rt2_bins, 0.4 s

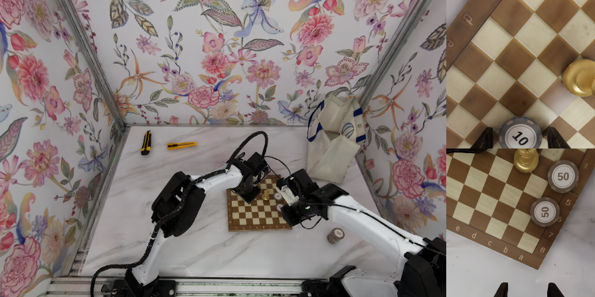R 228 -174 102, 25 13 -96, 46 -89 0, 36. L 340 -42 37, 18 -21 -96, -72 -69 1, 49. Camera -123 54 888, 64 1 -77, 1 -100 0

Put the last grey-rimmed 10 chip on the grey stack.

0 128 128 128 128 128 128 160 128 128 128 128 128 128 126
